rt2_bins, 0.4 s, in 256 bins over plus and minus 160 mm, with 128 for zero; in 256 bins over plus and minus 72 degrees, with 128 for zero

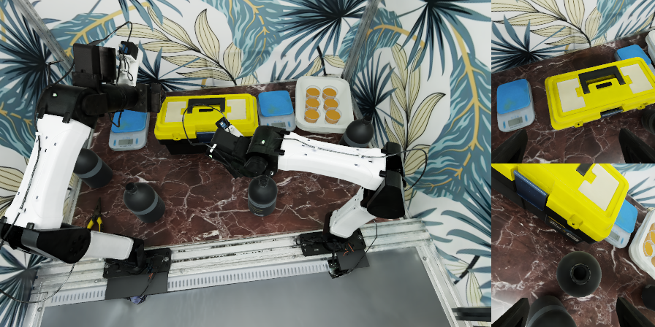R 224 -58 237, 67 1 -74, 41 -84 35, 80. L 351 190 368, 73 -24 -64, -31 -95 0, 86. Camera -181 -28 852, 51 -4 -86, -10 -99 -2

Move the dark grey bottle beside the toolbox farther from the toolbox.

0 129 127 127 128 128 128 26 128 128 128 128 128 128 11
